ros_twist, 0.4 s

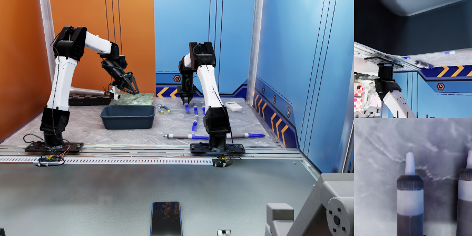R 541 -199 35, 38 2 -92, 4 -100 0, 18. L 290 40 159, -33 -70 -64, 91 -41 -2, 24. Camera -976 -165 491, 94 1 -34, 1 -100 0

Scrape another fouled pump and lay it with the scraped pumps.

right_twist: {linear: {x: -0.002, y: -0.001, z: -0.015}, angular: {x: 0.00, y: 0.00, z: 0.00}}
right_gripper: {position: 0.000}
left_twist: {linear: {x: 0.000, y: 0.002, z: -0.002}, angular: {x: 0.00, y: 0.00, z: 0.00}}
left_gripper: {position: 0.000}
